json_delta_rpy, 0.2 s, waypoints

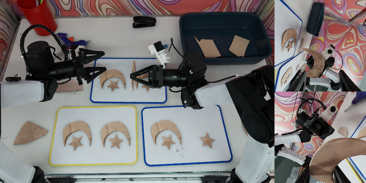R 326 7 149, 6 100 -4, 40 -6 -91, 41. L 379 119 157, 31 -94 -13, 31 -3 95, 58. Camera -11 -3 718, 45 0 -89, -1 -100 -1

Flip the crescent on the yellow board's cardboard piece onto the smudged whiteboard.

{"right": {"position": {"x": -18.5, "y": -32.4, "z": 0.2}, "rotation": {"roll": -8.7, "pitch": 5.5, "yaw": -5.7}, "grip": 0.31}, "left": {"position": {"x": 21.0, "y": 21.0, "z": -8.3}, "rotation": {"roll": 5.0, "pitch": 6.2, "yaw": 7.8}, "grip": 0.60}}
